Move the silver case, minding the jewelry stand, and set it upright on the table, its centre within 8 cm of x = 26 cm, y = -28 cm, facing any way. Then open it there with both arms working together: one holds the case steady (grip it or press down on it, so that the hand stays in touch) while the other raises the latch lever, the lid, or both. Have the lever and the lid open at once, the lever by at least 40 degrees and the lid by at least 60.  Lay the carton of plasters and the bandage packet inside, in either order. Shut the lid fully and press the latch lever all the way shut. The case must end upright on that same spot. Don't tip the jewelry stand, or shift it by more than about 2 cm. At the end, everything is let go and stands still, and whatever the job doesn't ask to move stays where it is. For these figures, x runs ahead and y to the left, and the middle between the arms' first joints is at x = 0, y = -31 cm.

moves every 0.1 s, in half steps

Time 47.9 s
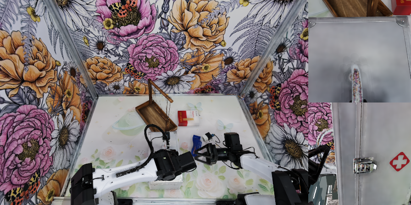C550 R547689321402518502518598503092 L508677323497573569600502503008

R501504487487498499500 L546450514517500475492
R500504489489498500500 L556448516517500475492
R500502491489500500500 L565448517518500473492
R501502494489500500500 L558448516517500475492
R500502491489500500500 L544448515517500475492
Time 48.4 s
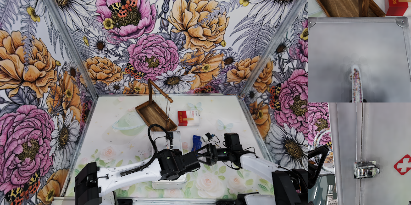C550 R547689321402518502518598502092 L513677323499572569600500501008

R500502491489500500500 L528458512514500482492
R500502491489500500500 L518466510512500488492
R500504491489500500500 L512472507509498489492
R500504489489498500500 L512472507510498491492
R500504489489498500500 L510476507508500492492
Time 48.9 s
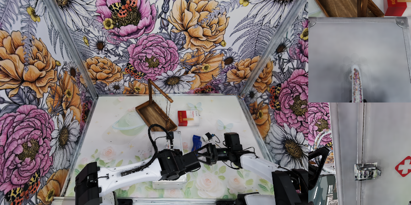C550 R547689321402518502518598502092 L513677323499572569600500501008

R500504489489498500500 L507482505507500494492
R500504489489500500500 L503486503505500498492
R500504491489500500500 L500492500504500500492
R500504491489500500500 L498496499504500502492
R500504489489498500500 L498496499
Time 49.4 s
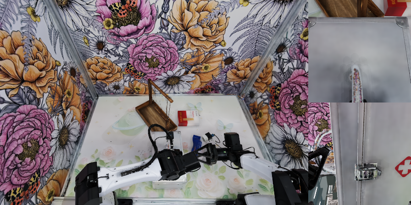C550 R547689321402518502518598502092 L513677323499572569600500501008

R501506487489498500500 L498494499
R501504487489498500500 L498496499
R500504489489500500500 L498496499
R500504491489500500500 L498494499
R500504491489500500500 L498494499
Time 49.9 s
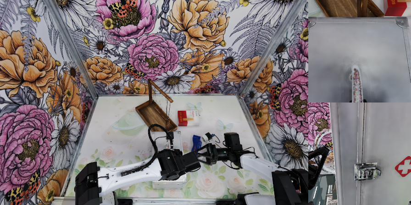C550 R547689321402518502518598503092 L513677323499572569600500501008

R500504489489500500500 L498494499
R501506487487498499500 L498496499
R501506487487498499500 L498494499
R501506487487498499500 L497494501
R500504491489500500500 L497496501
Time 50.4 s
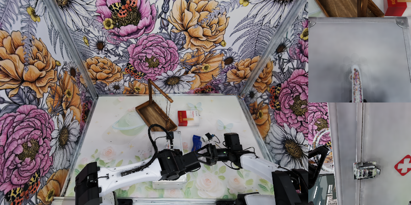C550 R547689321402518502518598502092 L513677323499572569600500501008

R500502491489500500500 L497494501
R501502494489500500500 L497494501
R500504491489500500500 L497496501
R500504489489500500500 L497494501
R500504489489500500500 L497496501
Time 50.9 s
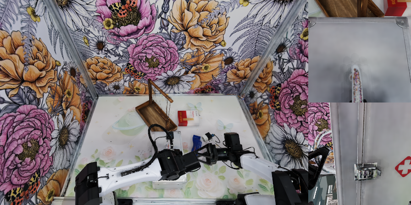C550 R547689321402518502518598502092 L513677323499572569600500501008

R500504489489498500500 L497494501
R500506489489498500500 L497496501
R500504489489498500500 L497496501
R500504489489500500500 L497496501
R500504489487500499500 L497494501
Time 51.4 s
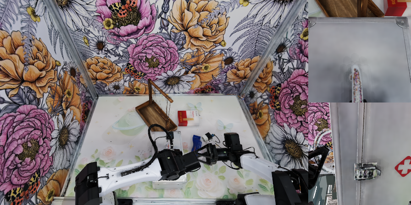C550 R547689321402518502518598503092 L513677323499572569600500501008

R500504489487500499500 L497496501
R500504489489500500500 L497496501
R500504489489500500500 L497496501
R500504489489498500500 L497496501
R500506489489498500500 L497496501
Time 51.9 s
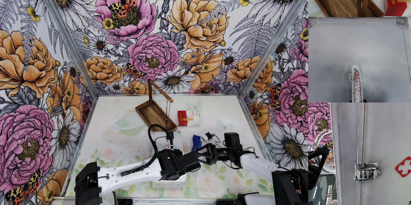C550 R547689321402518502518598503092 L513677323499572569600500501008

R501504487487498499500 L497496501
R500504489487500499500 L497496501
R500504489487500499500 L497496501
R500502491489500500500 L497496501
R500502491489500500500 L497496501
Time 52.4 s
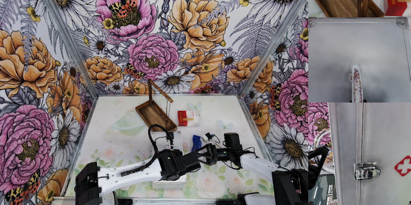C550 R547689321402518502518598502092 L513677323499572569600500501008

R500504491489500500500 L497496503
R500504489489500500500 L498496504
R500504489489498500500 L498496504
R500504489489498500500 L498496504
R500504489489498500500 L498496504
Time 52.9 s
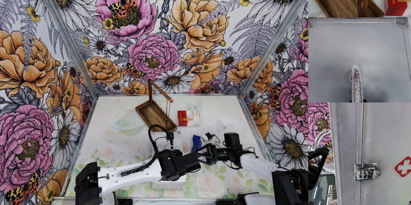C550 R547689321402518502518598502092 L513677323499572569600501501008

R500504489489500500500 L498496504
R500504491489500500500 L498496504
R480510487485500500500 L498496504
R460518483479498498500 L498496504
R443520486482500497500 L498496504
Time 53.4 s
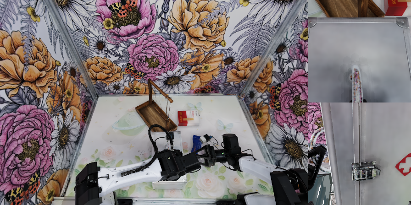C550 R545690319401517500517599499092 L513677323499572569600501501008

R436514503489504495500 L498496504
R457510514491508496500 L498496504
R477508518493510497500 L498496504
R485506515493510495500 L498496504
R479514508493508495500 L499496502
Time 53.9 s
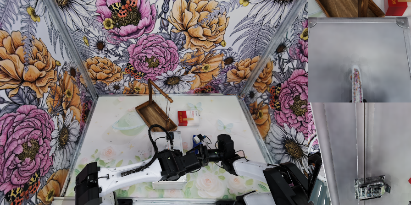C550 R536690320401517499517599498092 L513677323499572569600501501008

R471518503492506494500 L499496502
R469522502490506493500 L499496502
R468520504492506494500 L499496502
R470520504492506494500 L499496502
R480518506492506494500 L499496502
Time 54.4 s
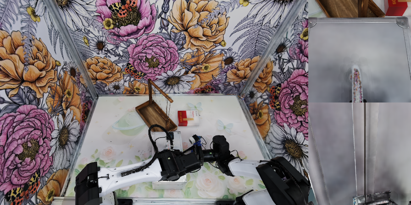C550 R530691319402518498518598497092 L513677323499572569600501501008

R489514506493506495500 L499496502
R495500507495506496500
R496490505493506495500
R497480503493504495500
R497472503494504493500
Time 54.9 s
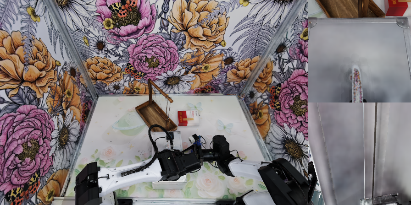C550 R530690320402517499517598497092 L513677323498572569600501501008

R498472504494504493500
R500474500492504494500
R500468500
R500460500 L504498500
R509458500 L507500499
